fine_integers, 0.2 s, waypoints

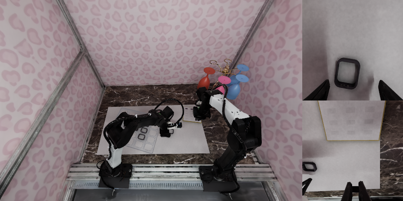R 308 -222 120, -3 8 -100, -14 -99 -8, 12. L 257 -30 29, 1 -37 -93, -100 2 -2, 76. Camera -117 36 887, 60 6 -79, 4 -100 -5
30834,-22179,11978,-30526,2084,593,1237,25680,-2983,2875,19982,-20434,3971,7560

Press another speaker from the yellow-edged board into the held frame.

30834,-22179,11978,-30526,2084,593,0,26822,-4025,4994,21604,-17835,6846,7610
